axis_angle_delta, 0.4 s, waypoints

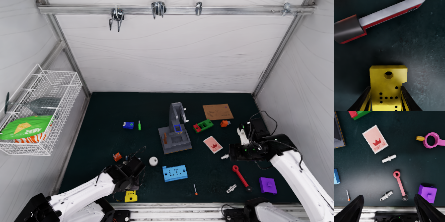R 215 -269 180, 34 0 -94, 1 -100 0, 80. L 146 219 21, 26 2 -97, 7 -100 0, 46. Camera -121 56 877, 64 -1 -77, -1 -100 1

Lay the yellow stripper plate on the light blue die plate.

right position: 0.0 0.0 0.0; gripper: 8.0
left position: 0.0 0.0 2.3; rotation: -0.65 -0.76 0.01 0.1; gripper: 3.4
